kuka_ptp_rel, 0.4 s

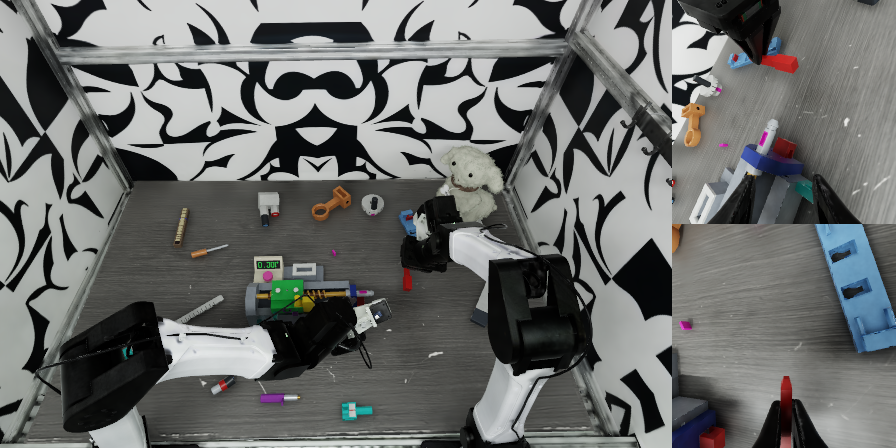R joints 6 103 66 -28 -14 14, 411 -224 72, 39 27 -88, -3 -95 -31, 7. L joints -63 103 55 12 -23 24, 262 -92 104, 66 -50 -56, -75 -39 -54, 39. Camera -130 -47 861, 64 -1 -77, -1 -100 0

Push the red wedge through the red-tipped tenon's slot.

R: PTP_REL {A1 -3.60, A2 -8.82, A3 -18.04, A4 19.83, A5 -12.63, A6 7.89}
R: GRIP(0.0)
L: PTP_REL {A1 2.30, A2 -1.03, A3 2.86, A4 -5.42, A5 5.69, A6 -14.53}
L: GRIP(39.4)
